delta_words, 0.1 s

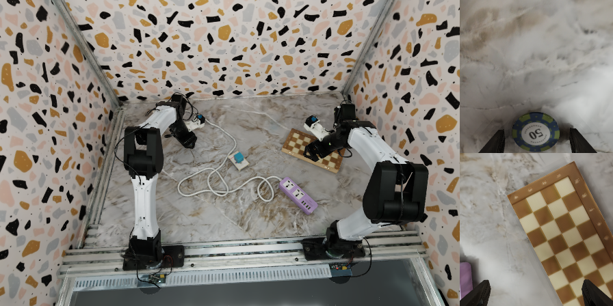R 311 769 514, -25 90 35, 82 1 57, 88. L -203 865 621, 12 99 11, 68 0 -74, 59. Camera 879, -2 84 54, 100 2 0

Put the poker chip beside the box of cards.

R right 0 close 1 L right 1 down 6 tipaway 0 close 29
